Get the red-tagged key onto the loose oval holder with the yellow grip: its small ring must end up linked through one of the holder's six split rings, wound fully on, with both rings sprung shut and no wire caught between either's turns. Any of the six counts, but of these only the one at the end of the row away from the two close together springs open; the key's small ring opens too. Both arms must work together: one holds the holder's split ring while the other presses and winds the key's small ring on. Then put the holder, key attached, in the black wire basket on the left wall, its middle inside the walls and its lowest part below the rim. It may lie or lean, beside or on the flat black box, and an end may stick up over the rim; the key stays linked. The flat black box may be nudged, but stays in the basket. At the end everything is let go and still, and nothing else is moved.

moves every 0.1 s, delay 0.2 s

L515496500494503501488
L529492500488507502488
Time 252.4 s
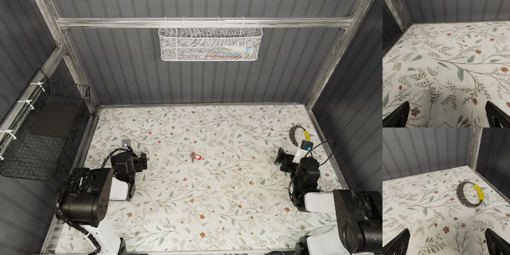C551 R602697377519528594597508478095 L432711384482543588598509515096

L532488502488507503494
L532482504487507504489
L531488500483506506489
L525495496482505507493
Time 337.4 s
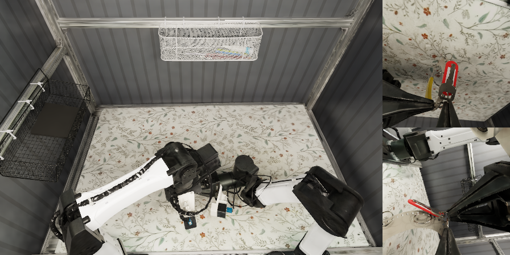C551 R496677327403500478495402520002 L492676323494599516403498477001

hold
hold
hold
hold
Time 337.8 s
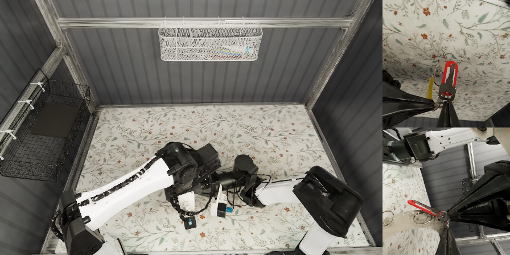C551 R496677327403501477494402521002 L492676323494599516403498477001

hold
hold
hold
R500502500495500499499
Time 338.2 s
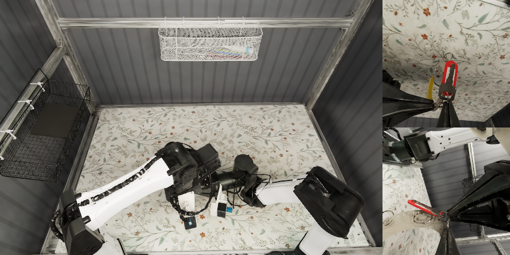C551 R496677327403501477494403522002 L492676323494599516403498477001

R499502500490500498499
R499503500485500497499
R499503500482500496499
R499504499480499496499
R499505499479499495499
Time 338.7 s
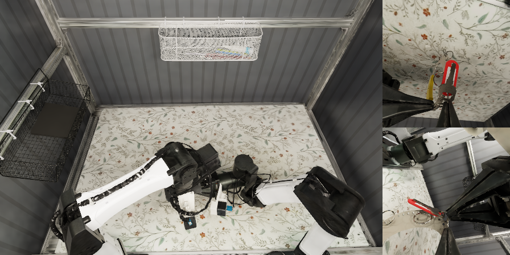C551 R496677327403501477492405530002 L492676323494599516403498477001

R499505499479500495499
R499505499479500495499
R499506499484499497499
R499505499490499498499
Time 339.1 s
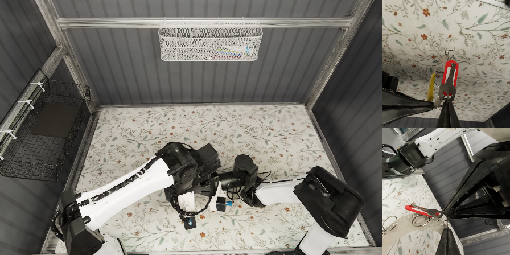C551 R496677327402501478489413547002 L492676323494599515403498477001

R500505498495499499499
R500503497
R500503497
R500503497
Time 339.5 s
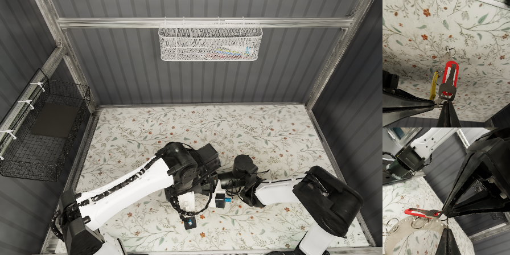C551 R495677327402501479487418556002 L492676323494599515403498477001

R500503497
R500503497
R500503497
R500503497
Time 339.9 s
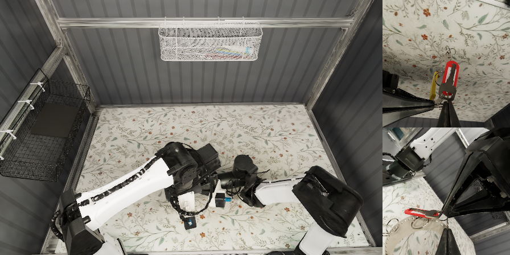C551 R495677327402501479487419557002 L492676323494599515403498477001

R500503497
R500503497
R500503498
R500502498
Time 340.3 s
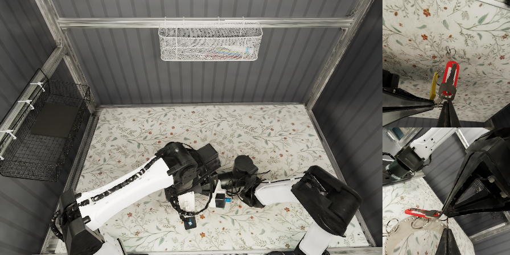C551 R495677327402500479488419557002 L492676323494599515403498477001

R500502498
R500502499
R500502499
R500502499
R500502499
R501502499
R500502499
R501502499
R500502499
R500502499
R501502499
R500502498
R500502498
R500502498
R500502497498499500499
R500502497
R500502497
R500502497
R500502497
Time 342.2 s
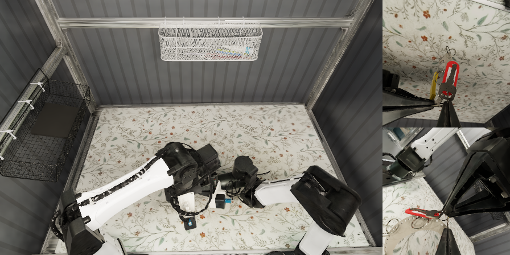C551 R495678327402500478487419557002 L492676322494599514403498477001

R499502498
R499501498
R499501498
R499501498
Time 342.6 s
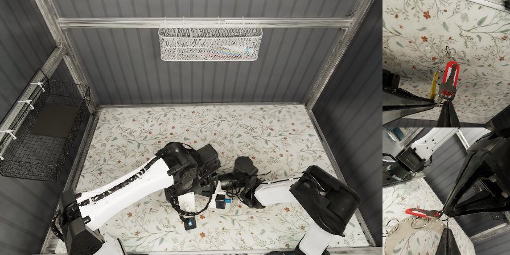C551 R495678327402500478488419557002 L492676322494599514403498477001

R499501498
R499501498
R499502498493499498499
R499502497488499496499
R499502497484499495499
R499502497483499495499
R500500498487500497499
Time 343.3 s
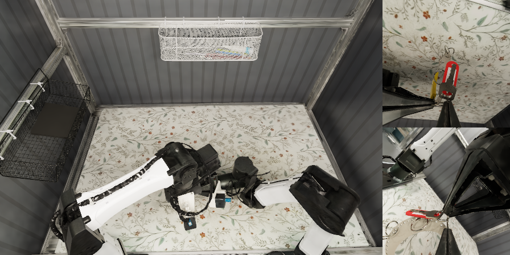C551 R495678326402500478486422561002 L492676322494599515403497477001

R499496502493501499499 L502500498
R499496502497501500499 L502500498
R499496502 L502500498
R499496502 L502500498
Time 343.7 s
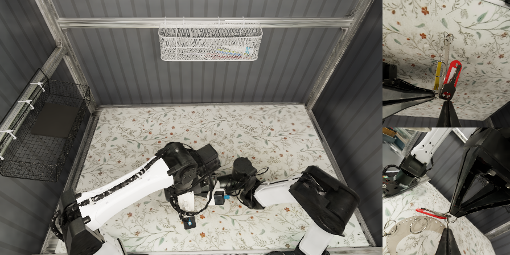C551 R495680325403501477482431571002 L491676323493598516403497477001

R499496502 L502500498
R499495502 L502500498
R499496502 L502500498
R499496502 L502500498
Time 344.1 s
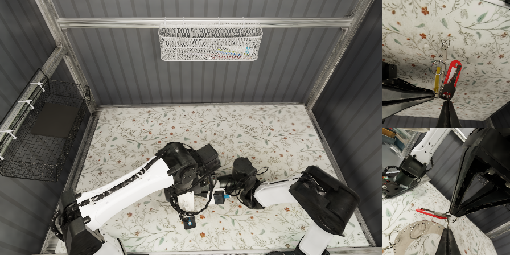C551 R495680325403501477482432571002 L491676323493598516403497477001

R500496502 L502500498
R499496501 L502500498
R499496501
R499496502
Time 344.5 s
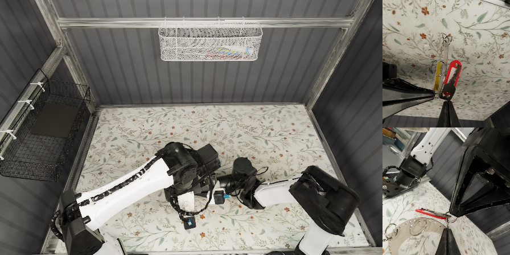C551 R495680325403502477482433572002 L491676323493598516403497477001

R500496502
R500496502
R500496502
R500496502
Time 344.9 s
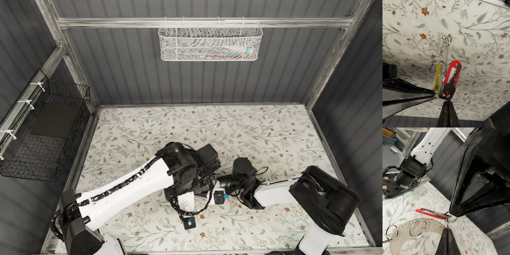C551 R495680325403502477482433572002 L491676323493598516403497477001

R500496502
R500496501
R500496501
R500496502
